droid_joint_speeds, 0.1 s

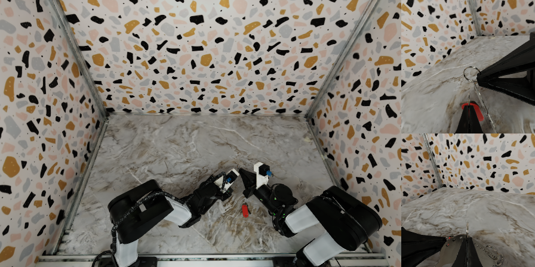R joints 29 94 10 81 -7 10, 309 -110 132, 81 58 -4, 57 -80 -17, 2. L joints -57 106 37 60 -15 15, 300 -62 122, 74 -65 -16, -66 -69 -30, 2. Camera -115 75 875, 64 -2 -77, -1 -100 2

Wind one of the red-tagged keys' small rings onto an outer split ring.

[0.00, 0.00, 0.00, 0.00, 0.00, 0.00, 0.99, -0.02, 0.04, 0.09, -0.05, -0.01, 0.00, 1.00]
